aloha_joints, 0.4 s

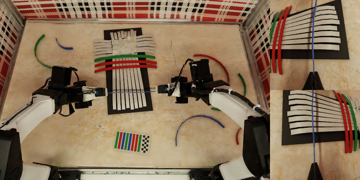R joints 13 95 52 -18 -36 -76, 336 -123 73, 25 66 -71, 94 1 34, 0. L joints -10 89 46 -16 32 73, 321 154 72, 31 -61 -73, -94 -8 -34, 1. Camera -2 8 859, 40 -1 -92, -1 -100 1
[-0.180, 1.552, 0.795, -0.288, 0.565, 1.272, 0.01, 0.232, 1.666, 0.912, -0.316, -0.620, -1.320, 0.00]

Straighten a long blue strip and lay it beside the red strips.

[-0.134, 1.690, 0.807, 0.024, 0.533, 1.309, 0.00, 0.231, 1.839, 0.995, -0.037, -0.603, -1.344, 0.00]
